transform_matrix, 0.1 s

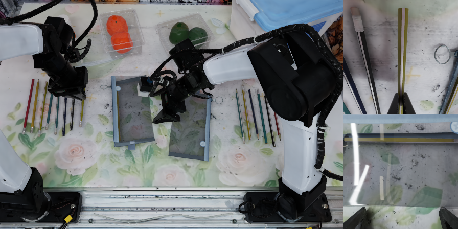R 287 28 14, -9 69 -72, 99 14 0, 90. L 312 245 33, 0 -17 -98, 8 -98 17, 6. Camera -119 -8 704, 48 -2 -88, 0 -100 2
right matrix: -0.099 0.991 -0.094 0.287 0.712 0.137 0.689 0.028 0.695 0.001 -0.719 0.014; gripper: 0.090
left matrix: 0.997 0.078 0.004 0.312 0.078 -0.981 -0.175 0.245 -0.009 0.175 -0.985 0.033; gripper: 0.006

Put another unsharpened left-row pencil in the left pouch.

right matrix: -0.100 0.991 -0.094 0.286 0.711 0.137 0.690 0.028 0.696 0.002 -0.718 0.014
left matrix: 0.996 0.035 0.084 0.301 0.074 -0.842 -0.534 0.210 0.052 0.538 -0.842 0.062; gripper: 0.000
